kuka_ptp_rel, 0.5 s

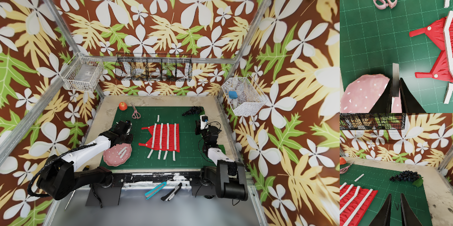R joints -7 66 15 39 -21 -5, 344 -283 156, 95 24 -21, 24 -97 0, 20. L joints -26 71 39 -32 -8 -15, 260 206 75, 43 -5 -90, -17 -99 -2, 12. Camera -119 -60 880, 60 -3 -80, -2 -100 2

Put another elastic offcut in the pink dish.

R: GRIP(19.4)
L: PTP_REL {A1 9.18, A2 -11.82, A3 -9.09, A4 -3.11, A5 3.55, A6 6.91}
L: GRIP(0.0)
